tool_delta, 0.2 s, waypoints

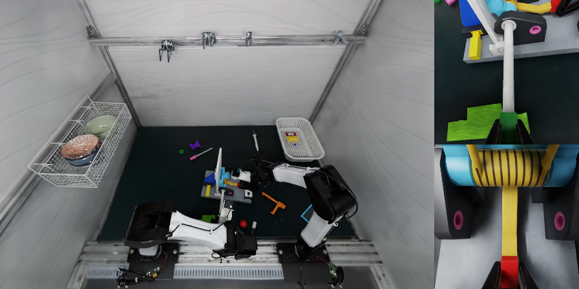R 114 822 423, -60 80 9, 14 -1 99, 15. L 6 783 248, -9 69 72, 96 25 -13, 16. Camera 862, -1 76 65, 100 1 0

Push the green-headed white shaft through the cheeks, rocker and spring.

R500500500500500500485 L508501509499501500484
